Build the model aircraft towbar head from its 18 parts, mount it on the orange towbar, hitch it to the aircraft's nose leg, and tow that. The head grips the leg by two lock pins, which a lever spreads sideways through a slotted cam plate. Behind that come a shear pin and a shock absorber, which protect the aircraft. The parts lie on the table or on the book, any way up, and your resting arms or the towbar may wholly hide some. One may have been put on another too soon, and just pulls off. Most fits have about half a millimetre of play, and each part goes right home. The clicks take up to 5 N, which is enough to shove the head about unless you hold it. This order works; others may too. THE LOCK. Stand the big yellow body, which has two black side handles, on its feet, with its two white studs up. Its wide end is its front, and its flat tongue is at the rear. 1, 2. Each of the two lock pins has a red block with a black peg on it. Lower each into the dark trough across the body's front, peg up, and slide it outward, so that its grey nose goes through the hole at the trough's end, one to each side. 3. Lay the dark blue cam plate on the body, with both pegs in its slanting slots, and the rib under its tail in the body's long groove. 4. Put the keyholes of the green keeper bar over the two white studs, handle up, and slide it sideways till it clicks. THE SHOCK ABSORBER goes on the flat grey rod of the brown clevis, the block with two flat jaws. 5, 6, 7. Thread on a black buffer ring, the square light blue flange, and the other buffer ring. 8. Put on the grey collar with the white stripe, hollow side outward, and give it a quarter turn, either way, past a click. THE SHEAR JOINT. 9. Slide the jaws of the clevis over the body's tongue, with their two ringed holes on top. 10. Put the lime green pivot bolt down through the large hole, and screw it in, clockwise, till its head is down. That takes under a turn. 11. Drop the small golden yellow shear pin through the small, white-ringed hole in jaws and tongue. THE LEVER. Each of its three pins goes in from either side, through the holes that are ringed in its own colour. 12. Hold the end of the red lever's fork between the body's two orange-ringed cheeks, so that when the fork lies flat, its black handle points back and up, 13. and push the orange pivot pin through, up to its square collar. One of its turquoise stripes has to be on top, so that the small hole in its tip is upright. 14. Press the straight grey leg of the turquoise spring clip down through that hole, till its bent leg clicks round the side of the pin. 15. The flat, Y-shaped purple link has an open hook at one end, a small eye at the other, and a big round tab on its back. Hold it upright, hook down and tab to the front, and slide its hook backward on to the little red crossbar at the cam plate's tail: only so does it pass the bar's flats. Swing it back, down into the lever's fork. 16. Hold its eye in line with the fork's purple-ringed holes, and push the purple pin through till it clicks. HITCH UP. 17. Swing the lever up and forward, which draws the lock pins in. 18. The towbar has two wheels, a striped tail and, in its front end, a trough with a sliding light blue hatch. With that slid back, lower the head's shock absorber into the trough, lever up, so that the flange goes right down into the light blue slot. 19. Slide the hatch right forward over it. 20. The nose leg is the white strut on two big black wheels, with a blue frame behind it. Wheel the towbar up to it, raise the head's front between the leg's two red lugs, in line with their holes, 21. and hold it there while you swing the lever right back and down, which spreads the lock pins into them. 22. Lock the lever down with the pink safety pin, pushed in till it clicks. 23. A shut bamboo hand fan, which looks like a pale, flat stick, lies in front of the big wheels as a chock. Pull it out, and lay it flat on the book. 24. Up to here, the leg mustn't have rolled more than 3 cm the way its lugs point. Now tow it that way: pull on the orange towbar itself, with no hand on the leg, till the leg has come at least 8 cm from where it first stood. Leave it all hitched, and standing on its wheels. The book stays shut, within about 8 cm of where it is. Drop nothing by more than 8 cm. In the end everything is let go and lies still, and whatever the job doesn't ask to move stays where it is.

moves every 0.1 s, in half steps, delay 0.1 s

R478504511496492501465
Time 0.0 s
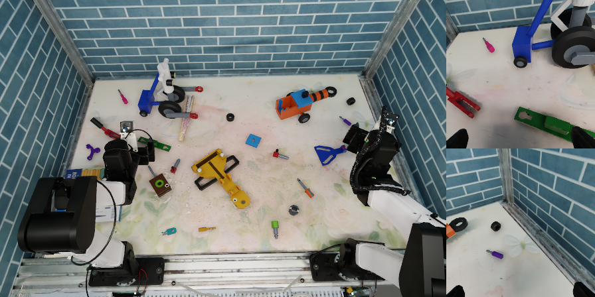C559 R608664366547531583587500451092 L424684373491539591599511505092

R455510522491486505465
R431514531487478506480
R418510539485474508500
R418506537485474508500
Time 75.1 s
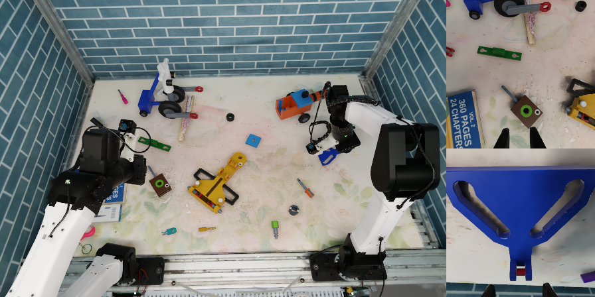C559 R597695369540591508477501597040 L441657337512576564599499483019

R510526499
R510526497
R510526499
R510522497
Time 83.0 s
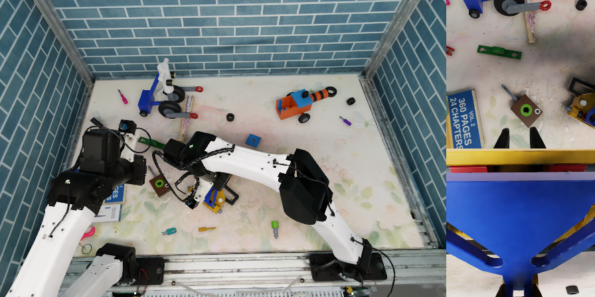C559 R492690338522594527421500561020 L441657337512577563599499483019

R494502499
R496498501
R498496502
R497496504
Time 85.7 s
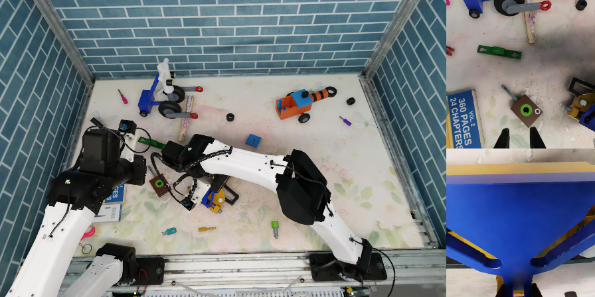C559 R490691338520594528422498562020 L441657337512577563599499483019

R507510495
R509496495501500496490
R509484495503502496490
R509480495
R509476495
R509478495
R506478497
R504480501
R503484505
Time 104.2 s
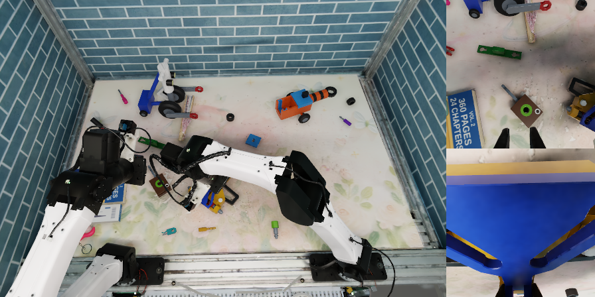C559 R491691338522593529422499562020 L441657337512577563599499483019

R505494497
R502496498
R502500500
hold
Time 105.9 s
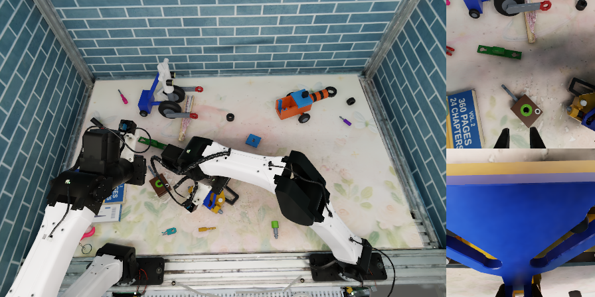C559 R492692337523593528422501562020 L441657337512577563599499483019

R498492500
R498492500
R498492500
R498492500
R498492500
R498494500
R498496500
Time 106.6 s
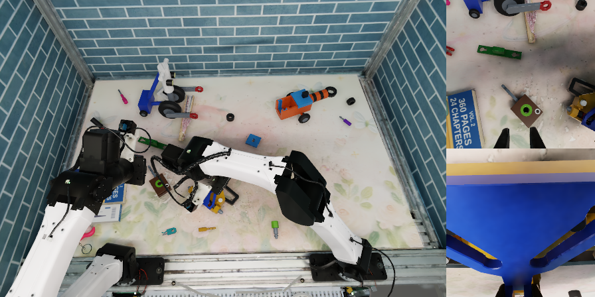C559 R492691337523593528422500562020 L441657337512577563599499483019

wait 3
R500502500
R500506500
R500508500
R500510500
R500514500
R498514502
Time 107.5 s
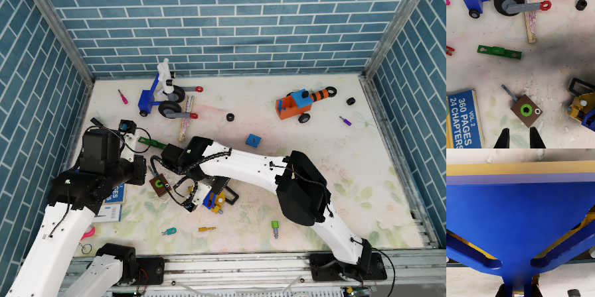C559 R491692337522593528422500562020 L441657337512577563599499483019

R499514504
R501516508
R501518506
R501520506
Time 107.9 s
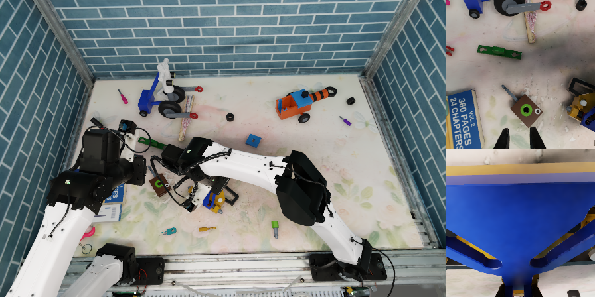C559 R491692338522593529422499562020 L441657337512577563599499483019

R503524505
R503526505
R503524505
R501518506
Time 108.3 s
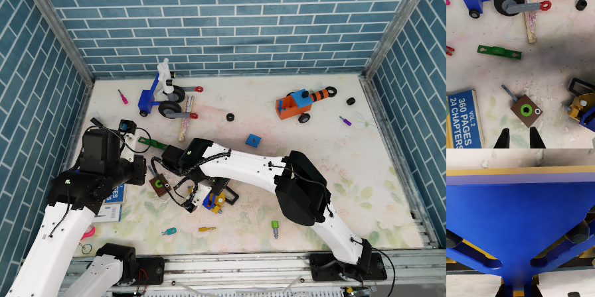C559 R491693338522593529422499562020 L441657337512577563599499483019

R503516506
R503516505
R503516505
R503516505
R503514505
R504514501
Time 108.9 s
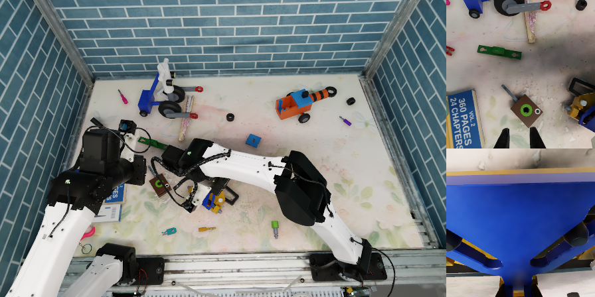C559 R491694338521593529422498562020 L441657337512577563599499483019

R502514500
R502512500
R502510500
R502508500
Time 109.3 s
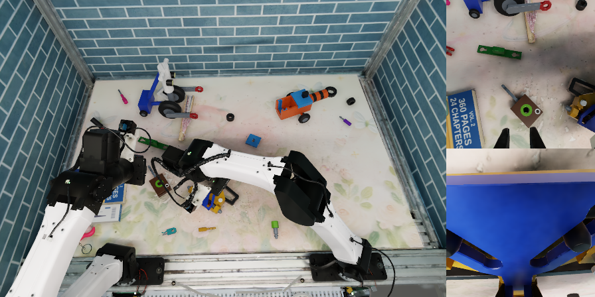C559 R491695338521593529422499562020 L441657337512577563599499483019

R502506500
hold
hold
hold
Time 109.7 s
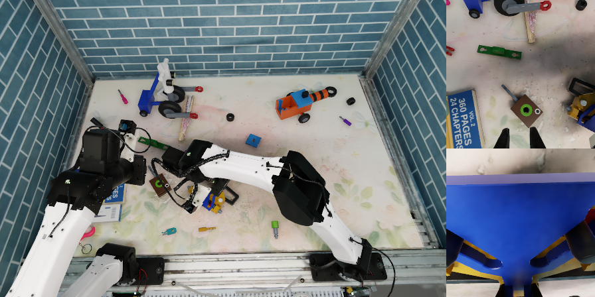C559 R491695338522593529422499562020 L441657337512577563599499483019

R500500500500500500514 L500500500500500500533
R502500500500500500510 L500500500500500500533
R500500500500500500507 L500500500500500500518
hold
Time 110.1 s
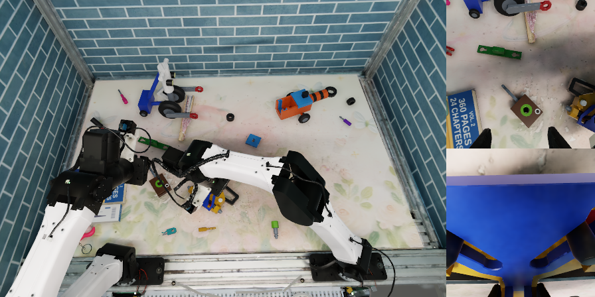C559 R491695338522593529421499562029 L441657337512577563599499483051

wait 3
R497490495 L499504520493502505500
R493478493 L500506542485506508500
R493472491 L499510566478508511500
R493466491 L497520580472510512500
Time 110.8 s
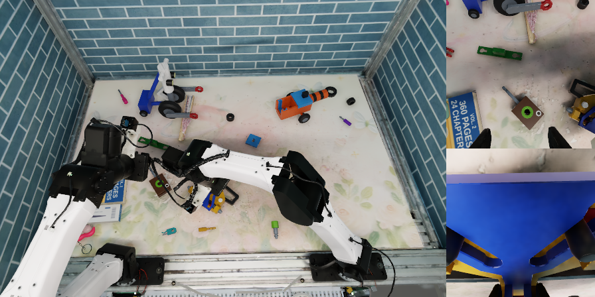C559 R490694338521593529421499562029 L441658342510581558598500483051

R499470492 L496522574474512513500
R504470488 L495528568476514511500
R504470486 L495532564477514509500
R506468485 L493540562475514507500
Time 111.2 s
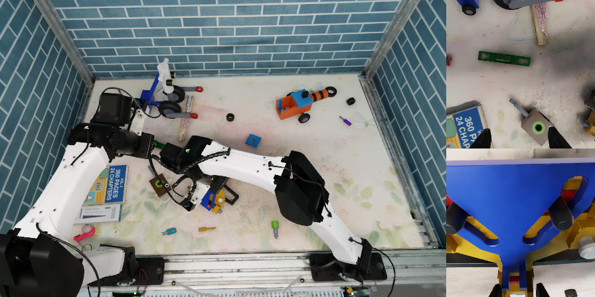C559 R491691338522593528421500562029 L439664356507589546598504478051

R509464481 L494550560473514504500
R516462476 L492556555475514505500
R518456472 L493556551475514503500
R527452469 L492560545475514503500
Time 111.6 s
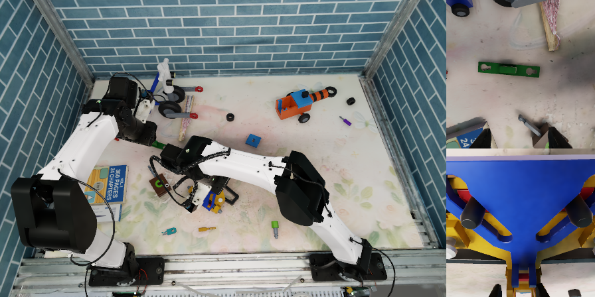C559 R493690336524593528422501562029 L437674368505594532596504473051

R529452468 L491558537478512501500
R529458468 L492554527480512499500
R522462471 L496544518482510499500
R516466476 L498532512486508498500
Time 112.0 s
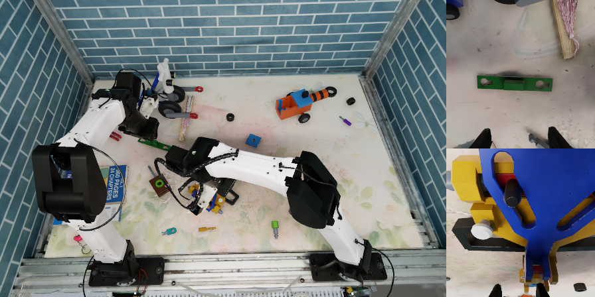C559 R497687334525593528421502562029 L435681374505597525595503469051

R511468479501502506500 L499526506488506498500
R509468481501502506500 L500526502488506496500
R509468481501502506500 L500526502488506496500
R509470481503502508500 L500526500488504496500
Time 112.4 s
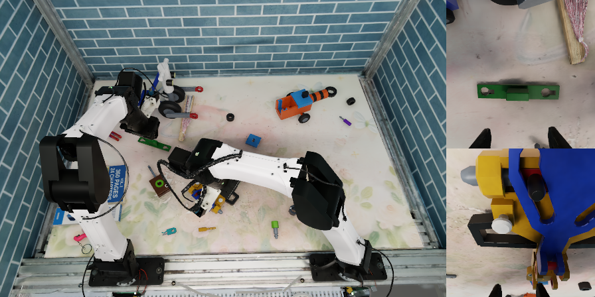C559 R499687332525593528422503562029 L435685377505597523594503467051

R509470481503500508500 L500524500488504498500
R504468482503500508500 L500522498488504498500
R500468486503500510500 L500522500488504496500
R498472488503500508500 L501520496488504496500
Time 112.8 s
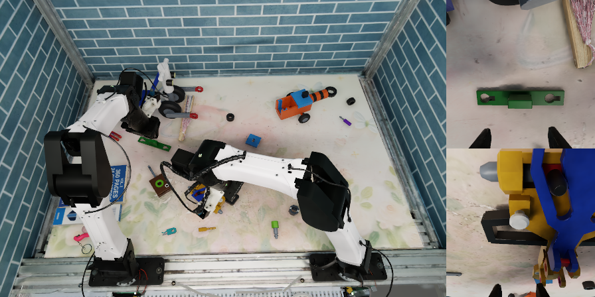C559 R501686331526593528421503562029 L435687378505598521594502466051

R498474488503502508500 L501516492490502497500
R495474489503502508500 L504512488490502497500
R495474489503502508500 L504510488490502497500
R495474489503500508500 L504510488490502497500
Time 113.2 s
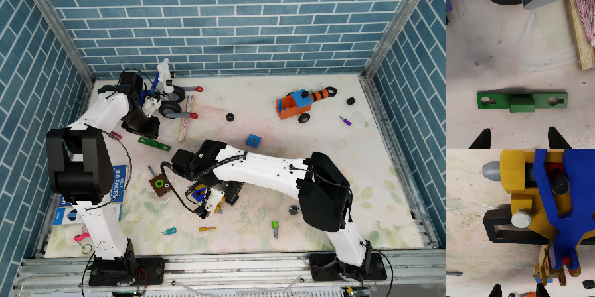C559 R501686331525593528422503562029 L434688379505598520594502465051

R495474489503500508500 L504510488492502497500
R495476491501500508500 L503508490492502497500
R497486495 L501506492
L501504494
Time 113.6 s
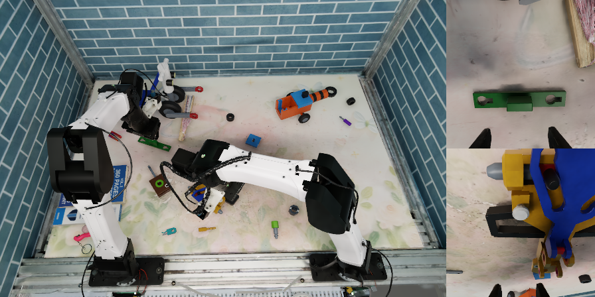C559 R500682330522593529421499562029 L435689378507598516593499464051

hold
hold
hold
hold
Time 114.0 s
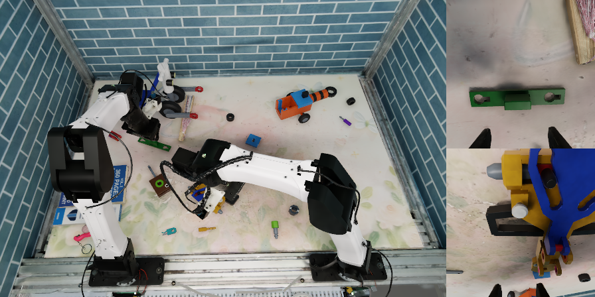C559 R500682330522593529421499562029 L435689377507599516593499464051

L501516504
L503532506
L505544507
L506546503
L506542499
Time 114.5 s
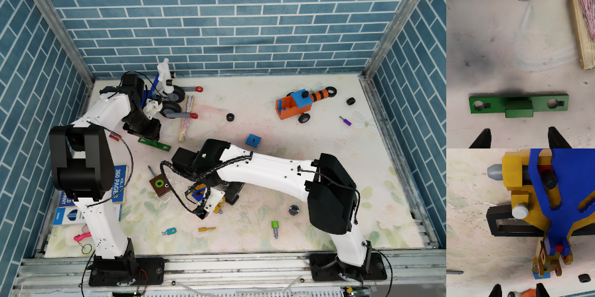C559 R500682330522593529421499562029 L435694378507598516593499464051

L506534501
L506532501
L506526499
L506528497
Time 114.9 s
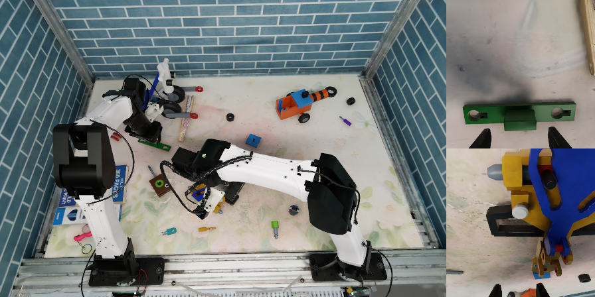C559 R500682330522593529421499562029 L435696379507598517593499464051

L506528497
L507530495
L507530495
L507526493
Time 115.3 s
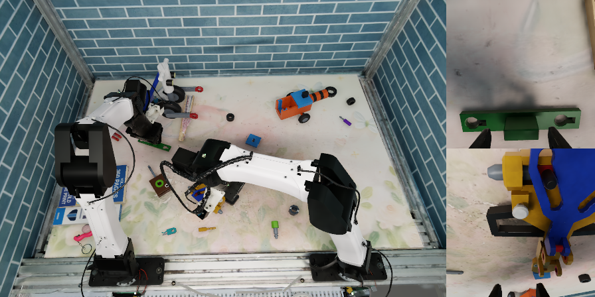C559 R500682330522593529421499562029 L435698379507598517593499464051

L507520493
L507516493
L505514493
L505514493
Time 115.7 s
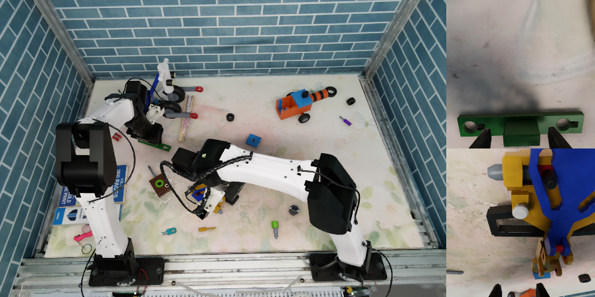C559 R500682330522593529421499562029 L435699380507598517593499464051

L503512492
L503508496
L502504498
hold
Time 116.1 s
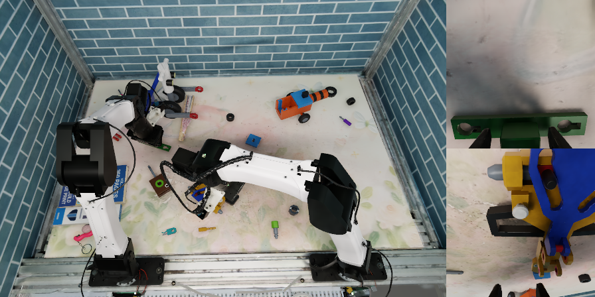C559 R500682330522593529421499562029 L435701379507598516594499465051

hold
L502500498502500500465
L500500498502500500465
L500498500502500500480
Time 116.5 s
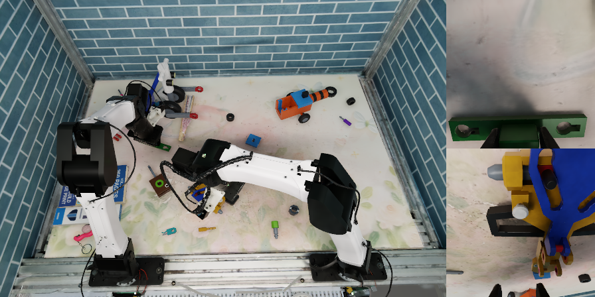C559 R500682330522593529421499562029 L435701379507598516594499465030

L500498498500500500486
L498498498500500500486
L500498498500500500486
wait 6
R507490491500500500527
R516482484500500500527
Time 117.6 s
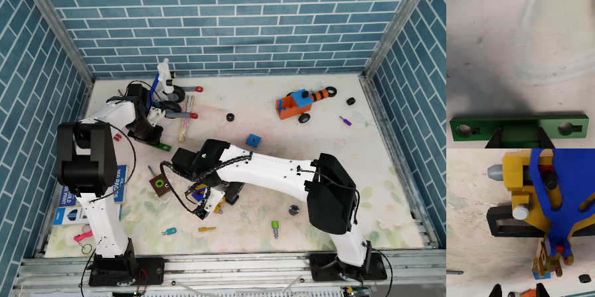C559 R500682330522593529421500562041 L435701379507598517594499465030

R525472477500500500516
R530460476
R530446474503500506500
R530442472503500508500
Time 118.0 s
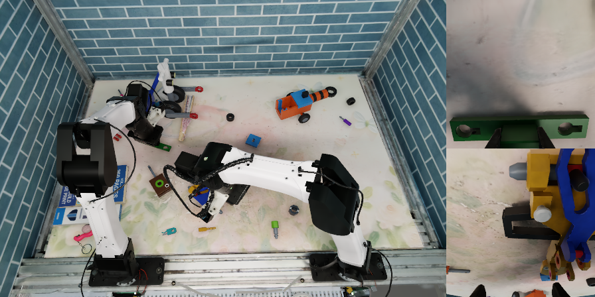C559 R505682327524593528421502562056 L435701379507598517594499465030

R532446472503502506500
R532454474
R532458474
R534460474501504504500
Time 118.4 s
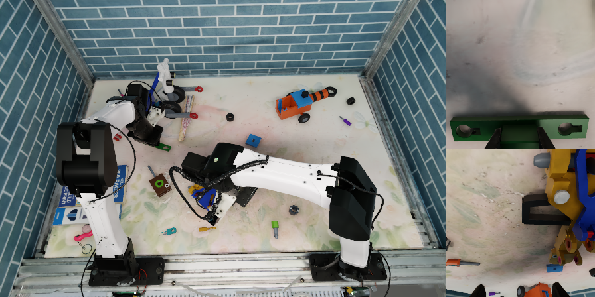C559 R509677324524593528422501562056 L435701379507598517594499465030

R534460474501506506500
R536460475501508508500
R536462477499512508500
R535464479499514508500
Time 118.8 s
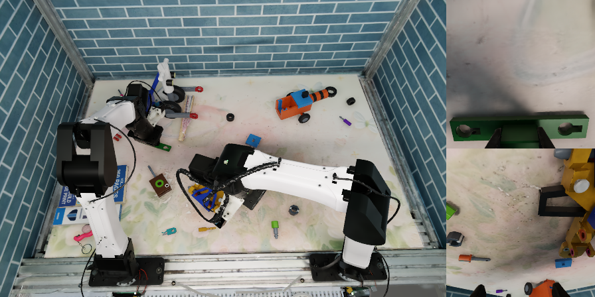C559 R514674321523593527424500565056 L435701379507598517594499465030

R533468480499516508500
R533472482499516508500
R529474482501516508500
R525474483501516510500
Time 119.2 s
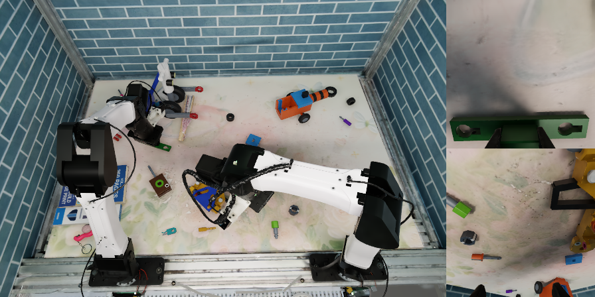C559 R518672318523594525428499569056 L435701379507598517594499465030

R522476487501518510500
R520478489501518510500
R519478491501518510500
R521480493499518510500
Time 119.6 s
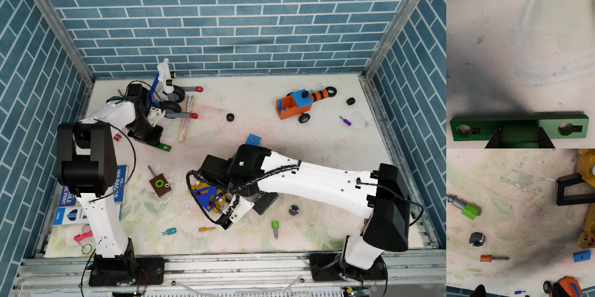C559 R519672317522595523433498574056 L435701379507598517594499465030

R519480495499520510500
R517480494499520510500
R515482492501518508500
R515482492501518508500
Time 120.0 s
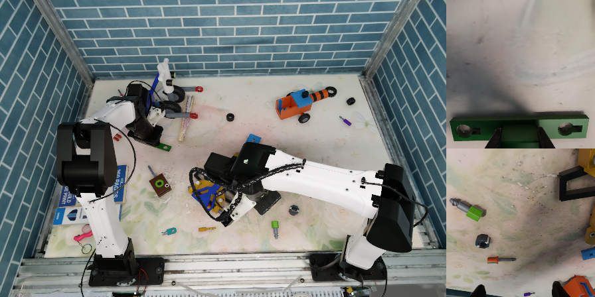C559 R521671316522595521439497579056 L435701379507598517594499465030

R515482494501518510500
R515480496501518510500
R515482496501520510500
R511482495501520510500
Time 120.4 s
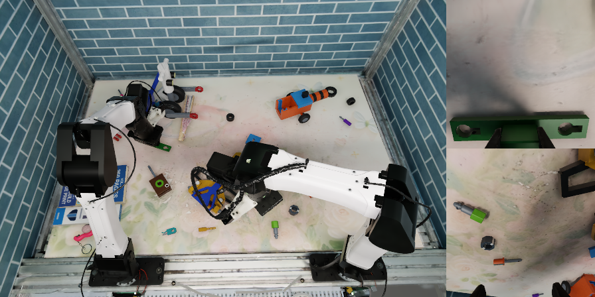C559 R522671316522596519445496583056 L435701379507598516594499465030

R511484495499518510500
R511484495499518510500
R510484497499518510500
R508482497501520510500
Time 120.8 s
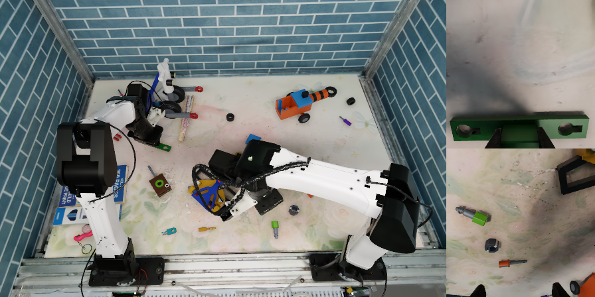C559 R522671316521596517450496587056 L435701378507598516594499465030

R508482497501520510500
R508482497501520510500
R508482497501520510500
R508484499501522510500
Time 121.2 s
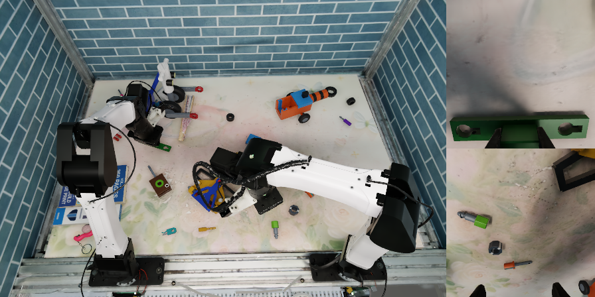C559 R522672316520597515457495590056 L435701378507598516594499465030

R506484499500522512500
R506484499498524512500
R504484499498524512500
R504484499500522512500
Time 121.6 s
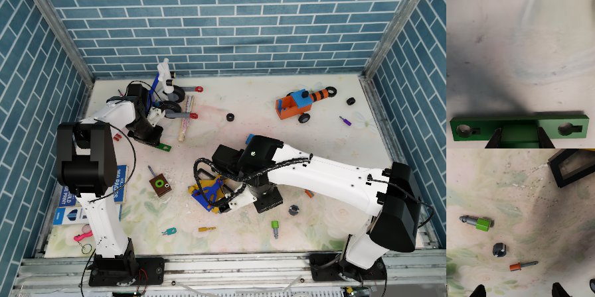C559 R523672316520597512466496594056 L435701378507598516594499465030

R502484498500522512500
R502484500500524512500
R502484500500524512500
R500484500500524512500
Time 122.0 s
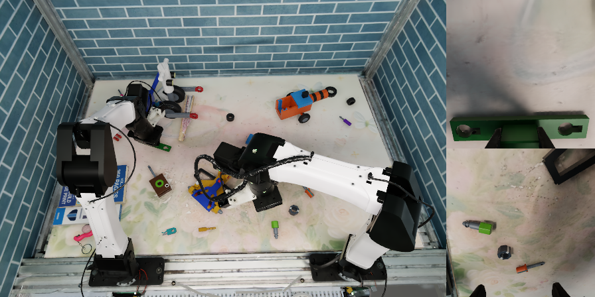C559 R523672317519598509475496597056 L435701378507598516594499465030

R500484500500524512500
R498484500500524512500
R498484502500524512500
R498484502500522512500
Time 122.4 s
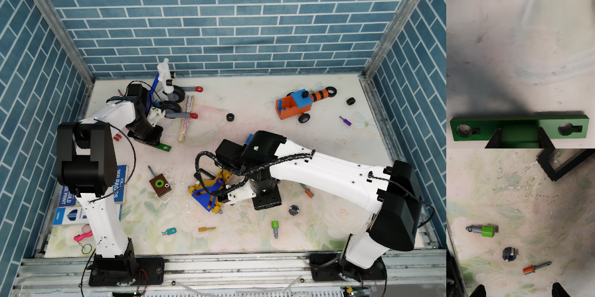C559 R523672317518598506485497599056 L435701378507598516594499465030

R497484504500522512500
R495486503500524512500
R495486503500524512500
R495486503500522512500
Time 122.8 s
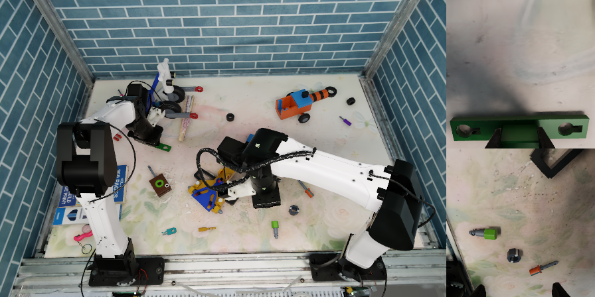C559 R523672317516599503495498600056 L435701378507598516594499465030

R494486503500524512500
R493486505500524512500
R493486505500524512500
R493486505502522512500
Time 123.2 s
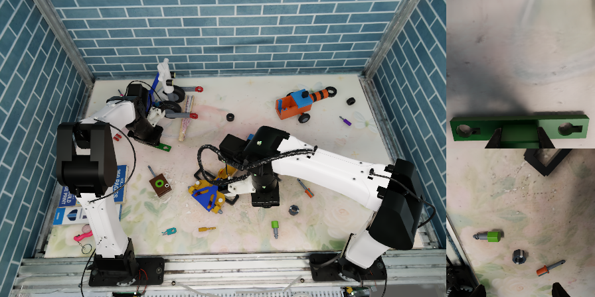C559 R524673317515599500504499600056 L435701378507598516594499465030

R491486507502524512500
R491486507500524512500
R491486507500524512500
R491486507500522512500
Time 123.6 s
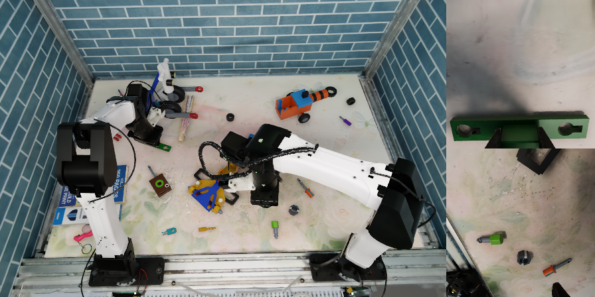C559 R524673317513599498514500599056 L435701378507598516594499465030

R489486507502522512500
R489486507502524512500
R489486509502524512500
R489486509500524512500
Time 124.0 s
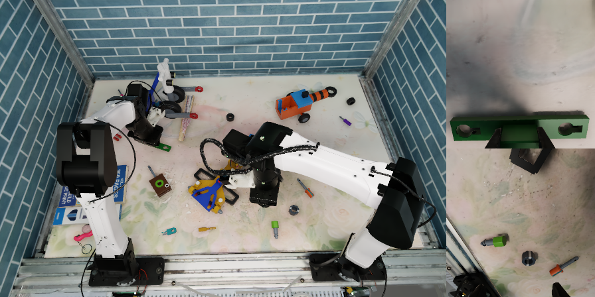C559 R524673318511599496524501597056 L435701378507598516594499465030

R489488509500524512500
R489488509500524512500
R488488510500524512500
R488488510500524512500
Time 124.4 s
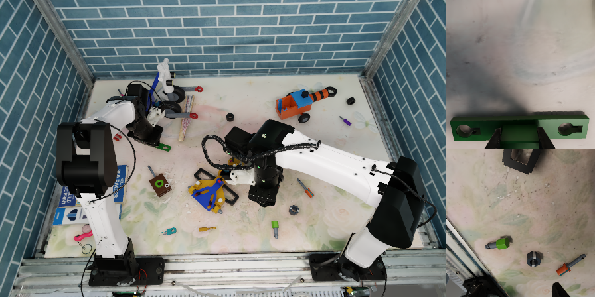C559 R524673318509599494533503594056 L435701378507598516594499465030

R489486509503518510500
R489488507503512510500
R489486507503508508500
R489488507503506508500
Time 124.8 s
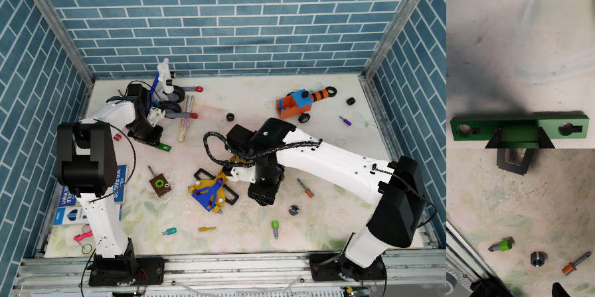C559 R523673318508599492538504592056 L435701378507598516594499465030

R489486507505504509500
R491488507505502509500
R493488507505502507500
R495488505503502506500
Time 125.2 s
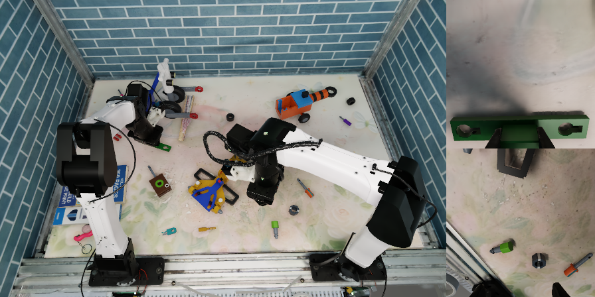C559 R523673319506600492540504592056 L435701378507598516594499465030

R495488503
R498490502
R500496500
hold
